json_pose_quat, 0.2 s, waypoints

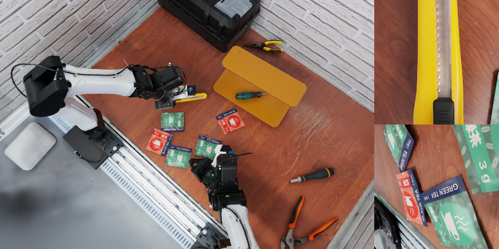R 146 -36 62, 3 78 -63, -4 -63 -78, 0. L 276 182 58, 36 -6 -93, -66 -72 -21, 32. Camera 32 -116 957, 22 20 -96, 66 -75 0
{"right": {"position": [0.146, -0.036, 0.062], "rotation": [0.431, -0.902, 0.024, -0.004], "gripper": 0.000}, "left": {"position": [0.276, 0.182, 0.058], "rotation": [0.042, -0.910, 0.372, -0.180], "gripper": 0.032}}

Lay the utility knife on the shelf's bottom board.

{"right": {"rotation": [0.431, -0.902, 0.025, -0.005]}, "left": {"position": [0.297, 0.148, 0.058], "rotation": [0.053, -0.905, 0.371, -0.200], "gripper": 0.028}}
